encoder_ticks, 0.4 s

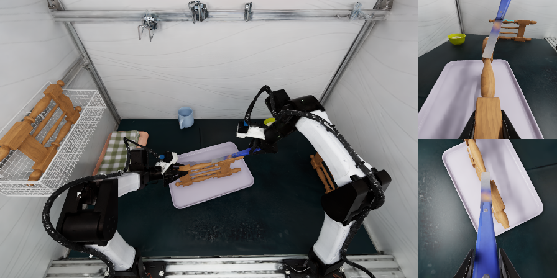R joints 18 110 119 -86 -25 -61, 351 -110 243, 6 47 -88, 99 -13 0, 27. L joints 1 99 43 8 72 45, 339 152 124, 23 -95 -22, -97 -24 0, 26. Camera -58 59 795, 64 -1 -77, -2 -100 0
2254,3296,3401,1075,1761,1356,27,2056,3169,2542,2144,2867,2560,26

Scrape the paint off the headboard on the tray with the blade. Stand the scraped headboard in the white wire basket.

2297,3301,3401,1091,1780,1406,20,2056,3169,2542,2144,2867,2560,20
